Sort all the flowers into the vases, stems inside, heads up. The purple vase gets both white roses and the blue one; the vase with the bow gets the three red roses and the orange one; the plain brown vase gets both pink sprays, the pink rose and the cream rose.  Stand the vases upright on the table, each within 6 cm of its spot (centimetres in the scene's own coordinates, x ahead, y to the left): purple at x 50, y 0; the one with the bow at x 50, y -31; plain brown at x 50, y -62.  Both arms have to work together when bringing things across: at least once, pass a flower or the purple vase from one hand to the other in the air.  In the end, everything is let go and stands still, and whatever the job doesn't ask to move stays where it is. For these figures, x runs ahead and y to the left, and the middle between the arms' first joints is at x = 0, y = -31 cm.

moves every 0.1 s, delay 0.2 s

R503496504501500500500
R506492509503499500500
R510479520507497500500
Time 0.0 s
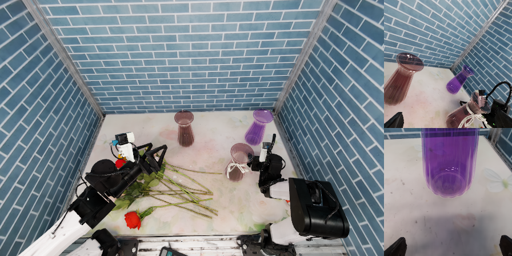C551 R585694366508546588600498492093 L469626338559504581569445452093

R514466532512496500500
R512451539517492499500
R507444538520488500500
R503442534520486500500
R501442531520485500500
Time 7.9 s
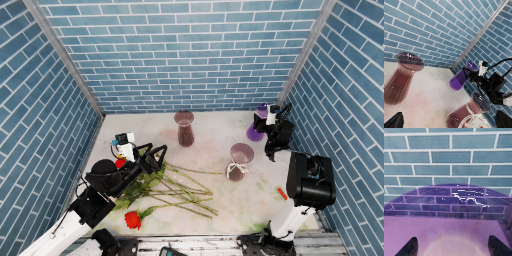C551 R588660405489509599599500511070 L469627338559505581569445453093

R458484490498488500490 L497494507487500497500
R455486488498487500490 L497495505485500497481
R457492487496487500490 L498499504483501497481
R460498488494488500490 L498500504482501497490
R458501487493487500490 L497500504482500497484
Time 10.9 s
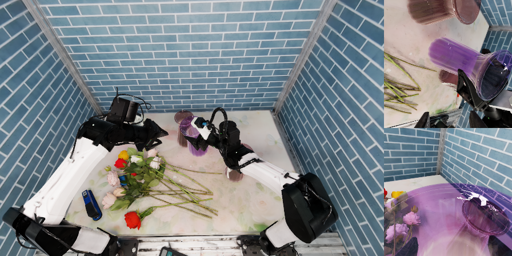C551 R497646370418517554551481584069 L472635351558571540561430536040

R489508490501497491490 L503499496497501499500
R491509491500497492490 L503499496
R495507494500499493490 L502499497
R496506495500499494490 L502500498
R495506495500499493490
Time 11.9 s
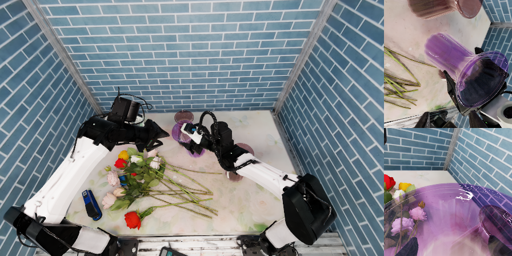C551 R490647364417524550542469585069 L473635349559572537561430538040

R500506498499500497490
R500505498499500497490
R500505498499500497490
R500505498499500497490
R500504499
hold
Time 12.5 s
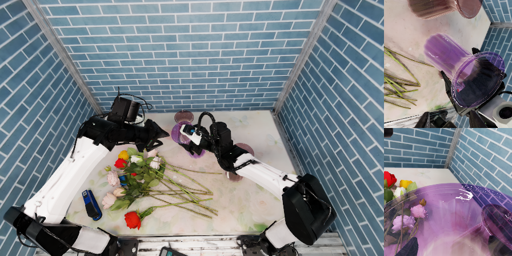C551 R490648364417526549541468586069 L473635349559572537561430538040

hold
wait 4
L505504503
L509508505501500500500
L515515509
L516519512
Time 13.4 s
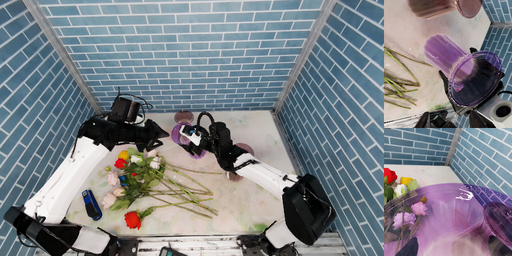C551 R490649364417528549540468586069 L474635349560572536561430538040

L514523513
L509521512
L507517510
L505514509
L505514508
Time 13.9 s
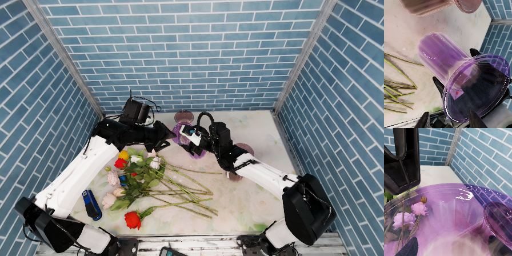C551 R490649364417528549540468586069 L480639352561571536561430537040

L505515508
L503515507
L503515506
L503515506
L502514505
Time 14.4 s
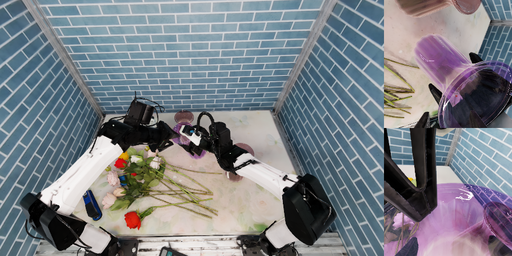C551 R490649364417528549540468586069 L482642354561571536561429536040

L501512504
L499511503
L498510503
L498510502
L498510502
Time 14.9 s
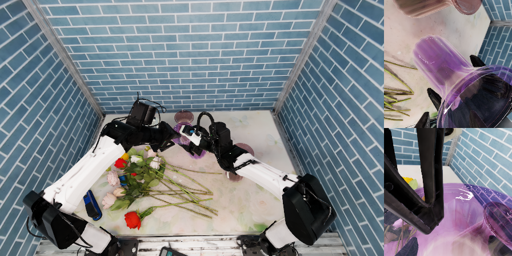C551 R490649364417528549540468586069 L483643354561570537560429536040

L498508502
L499504502
L500501501501500500460
L500501500501500500460
L500501500501500500483
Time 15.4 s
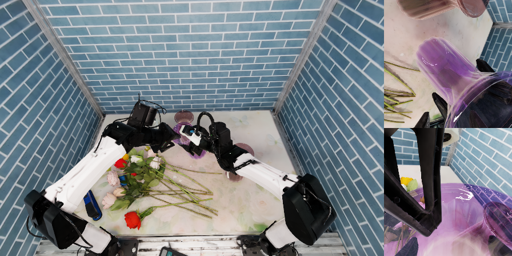C551 R490649364417528549540468586069 L483645355559571537561430537029

L499501499501502501494
L499500498501502501494
L499500498501502501494
R500499499498500501524
R500499499498500501524
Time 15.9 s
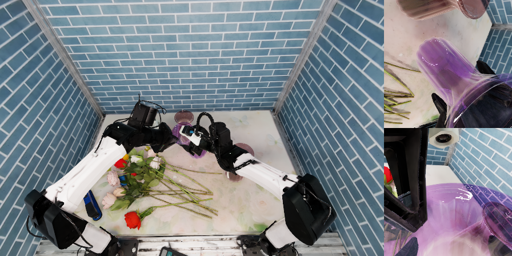C551 R490649364418528550540466585069 L483645355560571538560429538007

R500499500499500501522
R501509500497501499500 L502494500
R503510502496501499500 L504492500501501497494
R503510502497502498500 L504491500501501497494
R503510502497502498500 L504492500501500497494
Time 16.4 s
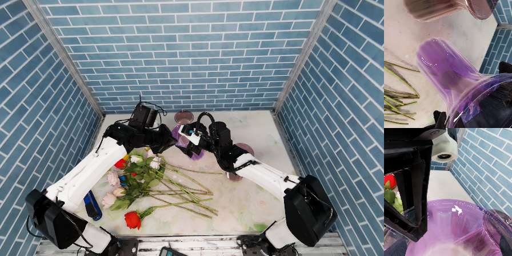C551 R488646363416525548539466586092 L482647355557573537563432538007

R503510502497502498500 L504492500501500497494
R503510502497501498500 L504492500501500497494
R503510502497501498500 L504492500501500497494
R503510502497501498500 L504492500501500497494
R503509502498501498500 L504492500501500497494
R502509502498501498500 L504492500501501497494
R502509501 L503492500501501497494
R502509501 L503492500501501497494
